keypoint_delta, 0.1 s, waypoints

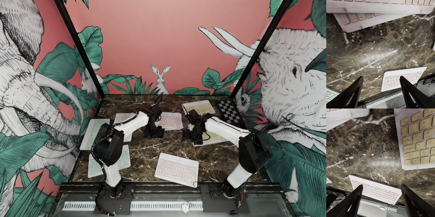R 169 788 387, -24 97 -3, 97 23 -11, 80. L -32 785 412, 24 97 -5, 96 -24 -13, 78. Camera 869, 1 77 64, 100 -1 0

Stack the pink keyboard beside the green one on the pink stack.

R506502469491496504498502506 L505504470495502502503499499
